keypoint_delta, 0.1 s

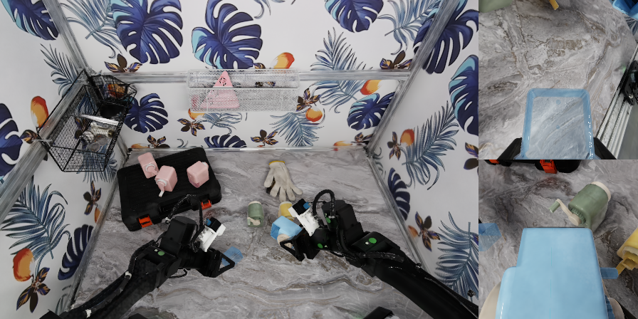R 155 713 341, -64 67 39, 67 24 70, 80. L -43 764 288, 77 62 15, 58 -59 -56, 54. Camera 872, 0 74 67, 100 0 0

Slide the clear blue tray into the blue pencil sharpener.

R496491504526502540471479482 L511485512495492512549455456
